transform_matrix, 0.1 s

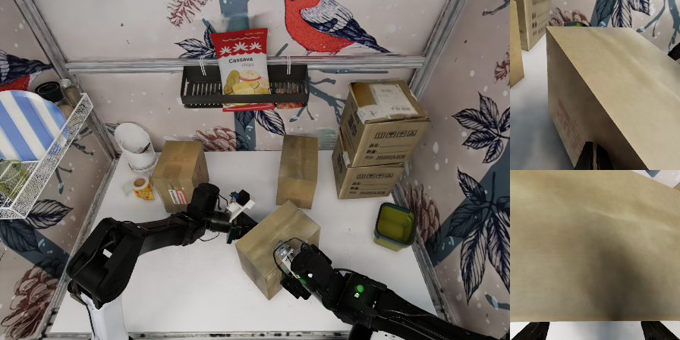R 196 -154 155, 68 26 -68, 62 -70 35, 76. L 309 -58 142, -8 -95 -30, -94 -3 33, 0. Camera -116 -43 909, 65 -2 -76, -4 -100 -1
right matrix: 0.386 0.619 0.684 0.196 0.664 -0.701 0.260 -0.154 0.640 0.354 -0.682 0.155; gripper: 0.076
left matrix: 0.321 -0.944 -0.077 0.309 -0.306 -0.026 -0.952 -0.058 0.897 0.329 -0.297 0.142; gripper: 0.000

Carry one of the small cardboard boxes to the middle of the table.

right matrix: 0.356 0.574 0.737 0.205 0.585 -0.752 0.304 -0.145 0.729 0.323 -0.604 0.153
left matrix: 0.303 -0.927 -0.224 0.273 -0.297 0.131 -0.946 -0.072 0.906 0.352 -0.235 0.136
